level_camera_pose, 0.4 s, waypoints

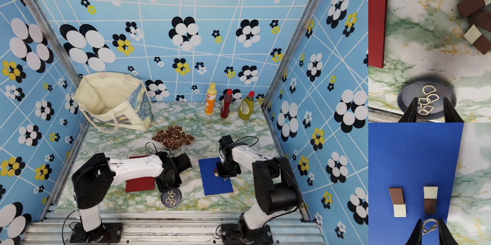R 196 861 366, 0 100 0, 99 0 12, 20. L -73 845 300, 1 100 0, 92 0 40, 34. Camera 886, -1 77 63, 100 1 0
R549715341500600500599500512020 L482711325501600500592500540034

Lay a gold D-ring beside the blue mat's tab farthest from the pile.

R549717340500600499599500512007 L482712324499600499592501540035
